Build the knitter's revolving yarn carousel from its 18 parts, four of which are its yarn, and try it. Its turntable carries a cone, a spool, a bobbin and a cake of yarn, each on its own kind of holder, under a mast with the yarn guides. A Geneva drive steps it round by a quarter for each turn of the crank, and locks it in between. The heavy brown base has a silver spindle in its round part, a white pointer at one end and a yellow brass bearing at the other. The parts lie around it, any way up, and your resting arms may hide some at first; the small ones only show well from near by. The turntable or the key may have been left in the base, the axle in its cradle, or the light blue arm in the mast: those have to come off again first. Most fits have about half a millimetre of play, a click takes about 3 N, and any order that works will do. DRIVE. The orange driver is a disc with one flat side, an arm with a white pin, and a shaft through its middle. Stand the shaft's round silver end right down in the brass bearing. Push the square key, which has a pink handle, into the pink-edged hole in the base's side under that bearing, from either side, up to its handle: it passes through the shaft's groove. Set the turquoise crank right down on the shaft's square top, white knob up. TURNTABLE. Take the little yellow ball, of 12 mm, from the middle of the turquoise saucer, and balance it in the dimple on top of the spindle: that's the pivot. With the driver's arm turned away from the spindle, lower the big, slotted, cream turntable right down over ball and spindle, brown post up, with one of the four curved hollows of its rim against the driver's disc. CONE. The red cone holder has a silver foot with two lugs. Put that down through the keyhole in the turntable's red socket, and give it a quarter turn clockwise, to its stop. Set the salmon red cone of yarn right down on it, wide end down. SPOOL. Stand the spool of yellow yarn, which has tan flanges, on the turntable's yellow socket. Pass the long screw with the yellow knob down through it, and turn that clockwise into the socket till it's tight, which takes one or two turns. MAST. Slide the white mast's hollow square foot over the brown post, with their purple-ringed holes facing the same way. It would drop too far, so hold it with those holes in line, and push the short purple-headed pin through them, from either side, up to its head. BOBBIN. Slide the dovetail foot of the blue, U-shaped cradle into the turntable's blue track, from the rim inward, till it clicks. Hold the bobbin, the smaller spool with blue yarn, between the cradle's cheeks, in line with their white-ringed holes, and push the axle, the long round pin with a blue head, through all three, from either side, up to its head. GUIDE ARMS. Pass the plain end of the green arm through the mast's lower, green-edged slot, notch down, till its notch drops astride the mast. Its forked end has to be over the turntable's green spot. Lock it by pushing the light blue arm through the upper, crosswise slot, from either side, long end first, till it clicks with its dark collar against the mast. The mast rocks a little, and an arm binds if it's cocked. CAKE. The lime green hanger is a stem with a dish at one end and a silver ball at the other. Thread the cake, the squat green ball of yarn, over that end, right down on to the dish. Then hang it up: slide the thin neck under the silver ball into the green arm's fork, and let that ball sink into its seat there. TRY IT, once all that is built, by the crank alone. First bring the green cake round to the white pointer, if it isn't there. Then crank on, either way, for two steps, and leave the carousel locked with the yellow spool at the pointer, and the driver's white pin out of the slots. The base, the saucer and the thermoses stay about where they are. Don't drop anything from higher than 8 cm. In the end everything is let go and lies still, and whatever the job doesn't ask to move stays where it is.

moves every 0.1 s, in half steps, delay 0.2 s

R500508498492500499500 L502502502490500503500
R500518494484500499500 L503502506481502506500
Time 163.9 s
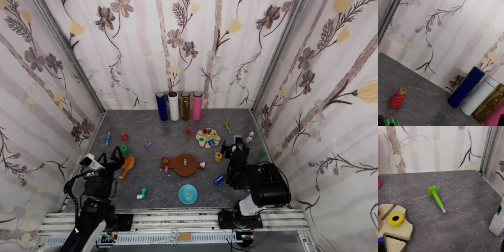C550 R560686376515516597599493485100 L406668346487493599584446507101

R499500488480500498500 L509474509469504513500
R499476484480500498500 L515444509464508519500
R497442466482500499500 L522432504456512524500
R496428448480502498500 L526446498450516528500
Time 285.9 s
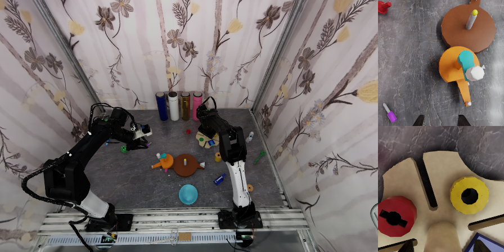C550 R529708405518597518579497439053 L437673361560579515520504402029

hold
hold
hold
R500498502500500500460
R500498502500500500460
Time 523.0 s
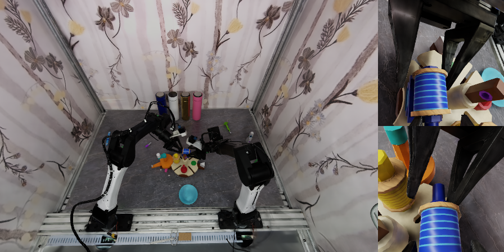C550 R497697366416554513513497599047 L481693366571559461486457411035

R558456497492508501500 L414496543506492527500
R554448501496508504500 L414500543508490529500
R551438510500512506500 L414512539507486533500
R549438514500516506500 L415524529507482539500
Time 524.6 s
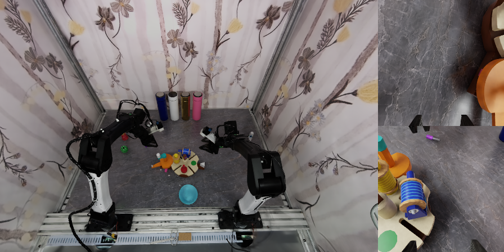C550 R514684371420553526530498595047 L443695377547588502546478414035

L421492528522458526500
L426494526522460524500
L425498514520462524500
L430498516520464522500
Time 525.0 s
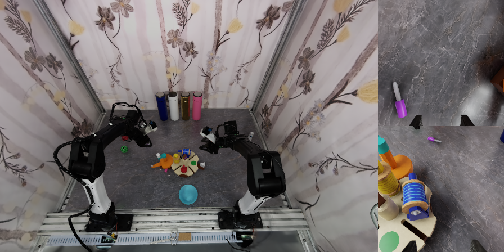C550 R514684371419553526529499596047 L435696377538591515561487422035

L440498523518470520500
L448500524517472517500
L450502522517474517500
L450502518515476517500
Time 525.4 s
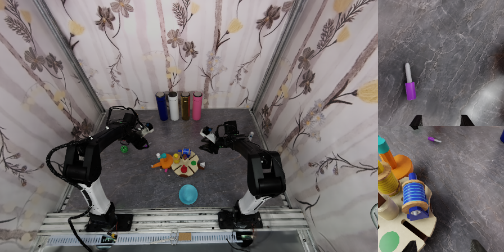C550 R514684371419553526529499596047 L430699376532592521570492429035

L450498518515476517500
L450494520517478517500
L454490518517480515500
L458488517515482515500
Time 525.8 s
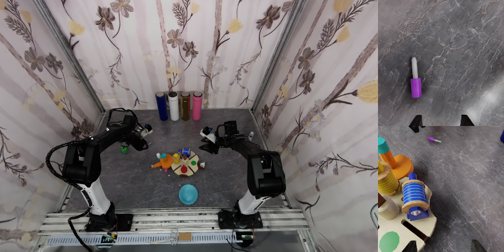C550 R514684371419553526529499596047 L428702376528593523574494433035

L462484519515484513500
L464482517513484513500
L465482515513486513500
L465484513511486513500
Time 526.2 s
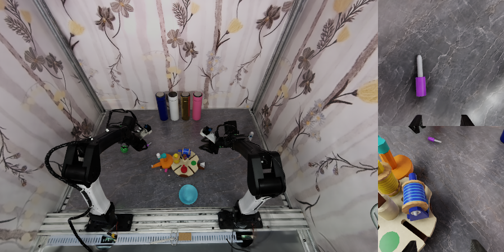C550 R514684371419553526529499596047 L428702376527593525575496434035

L469484513511488513500
L475492512507492511500
L486500505503494508500
L492506501
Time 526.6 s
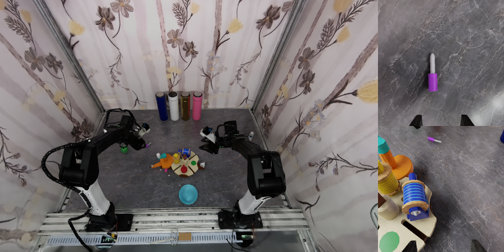C550 R514684371419553526529499596047 L425700377523592531578502437035

L496504498
hold
hold
hold
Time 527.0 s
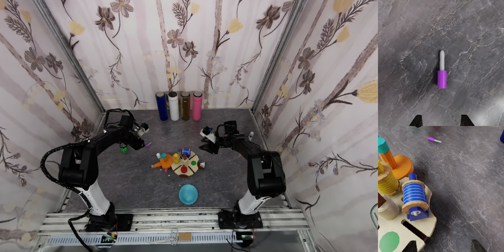C550 R514684371419553526529499596047 L423700378519593532579505439035

hold
L509520507500502496500
L515536511
L517548515502502496500
L519550514
L517554513
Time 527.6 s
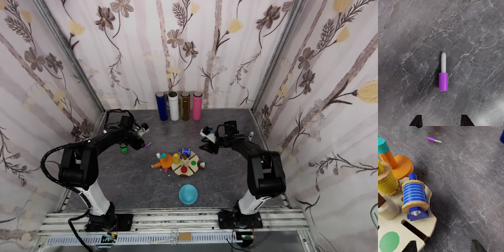C550 R514684371419553526529499596047 L423701378519592534580506440035

L517546511
L517542511
L515540507
L514542505
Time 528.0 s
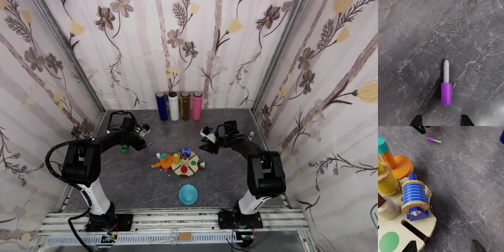C550 R514684371419553526529498596047 L424706381520591535580506440035

L514542503
L512544503
L512540501
L510534499
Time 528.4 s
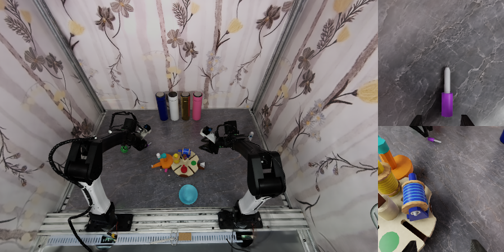C550 R514684371419553526529498596047 L425709382520591536580506440035

L508528497
L506526495
L506526495494502500500
L506528495494502500500
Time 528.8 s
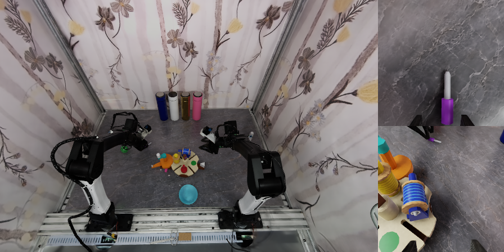C550 R514684371419553526529498596047 L426710383521591536580506440035

L506524495
L504516494
L504504498
hold
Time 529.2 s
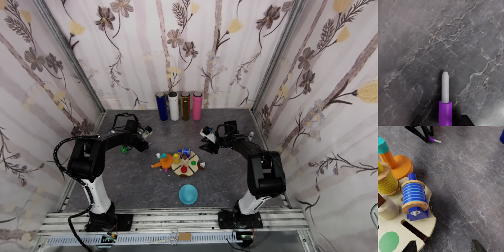C550 R514684371419553526529498596047 L426713382520592534579505439035

hold
R510504503492508495500 L502498500500500498465
R521510508487514493500 L502498500500500498465
R539512515477526488500 L502498500500500498485
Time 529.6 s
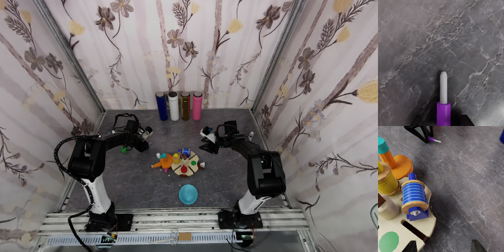C550 R514684371419553526530498595047 L426713382520592534579505439025

R556512521471536486500 L500500500500500500491
R566506526469542483500 L497492492496496502491
R570504526467544483500 L495484484490492503491
R567502520469542485500 L504456480488484505491
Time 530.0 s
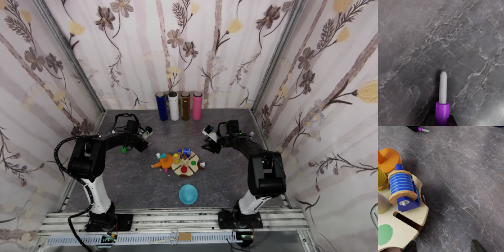C550 R520686373426560530541504591047 L427713382521592534579504439010

R565502515471540488500 L514428481487476507491
R553504508475532490500 L515416485491474507491
R550502506477530490500 L521400492498470506491
R548498506479530490500 L525396492501464506491
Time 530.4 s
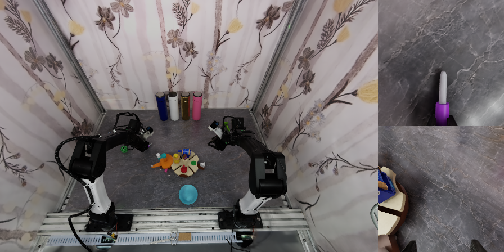C550 R529686377437569536559511580047 L429710379519594528583500444010

R550498506479530490500 L529396490501460506491
R554498504479532490500 L533396485503460506491
R554498503479532490500 L532396481506458504491
R554498501479532490500 L528396478508458505491
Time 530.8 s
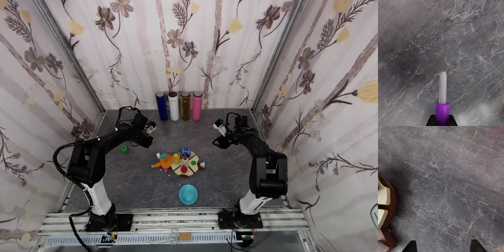C550 R536686378446575538570515570047 L437699378514595529589501455010

R538498499482522495500 L509418485508466505491
R538498499484522495500 L507418483508468503491
R542498500483524493500 L510414475510466503491
R550498502481530492500 L518400471512462501491
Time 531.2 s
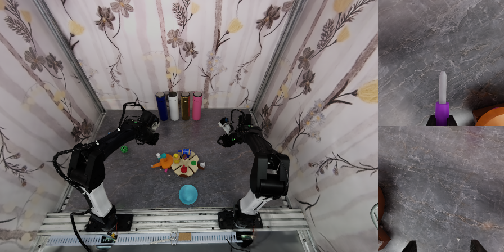C550 R543685379454580539579517558047 L447688375510594532595501468010

R538498501484522495500 L514410479514472501491
R540502505484524495500 L510406481516470497491
R542506505480526494500 L506408478516468497491
R549504510479530492500 L510398475518464496491
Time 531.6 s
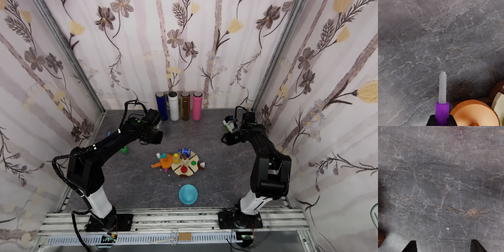C550 R549684380462583540586517548047 L453680371507594534598500479010

R541508509482524495500 L510408481518470496491
R541512509480524494500 L508404475521468494491
R545514510478526494500 L502406470521464492491
R555510519477530492500 L507398464523462490491
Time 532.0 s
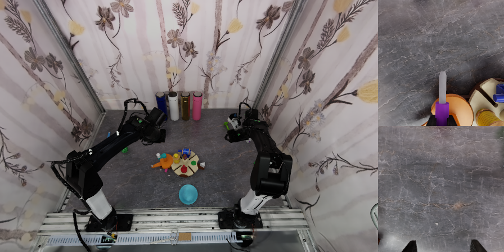C550 R555682382469586541592516537047 L459671367506592539599497490010

R566506524477538490500 L525400462527458484491
R574506522475542490500 L535408463530452478491
R557512513477534492500 L516432477523460484491
R558514507477534492500 L519460488522458482491
